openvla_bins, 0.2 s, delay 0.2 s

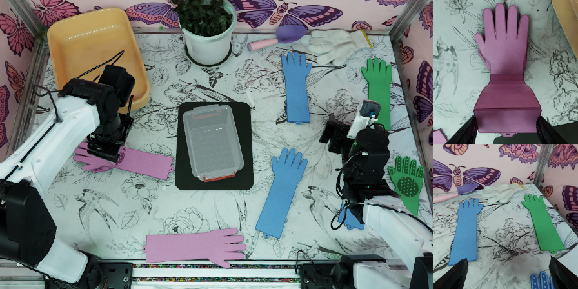R 335 -57 813, 21 -69 69, 98 19 -11, 91. L -253 3 811, -16 34 93, 26 -89 38, 65. Camera 864, 1 -38 -93

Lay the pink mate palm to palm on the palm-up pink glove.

128 128 128 128 128 128 255 142 136 140 127 133 126 140
